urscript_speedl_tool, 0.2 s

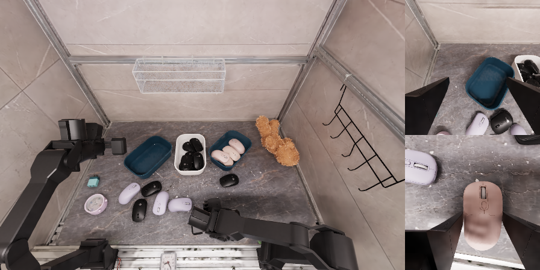R 49 754 181, -6 93 38, 99 0 15, 52. L -364 520 402, 0 65 76, 100 -1 0, 86. Camera 803, 0 76 65, 100 0 0

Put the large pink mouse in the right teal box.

speedl(in_tool([0.157, -0.044, 0.000, 0.02, -0.07, -0.03]), a=5) # right
rq_move(131) # right
speedl(in_tool([0.000, 0.000, 0.000, 0.00, 0.00, 0.00]), a=5) # left
rq_move(0) # left
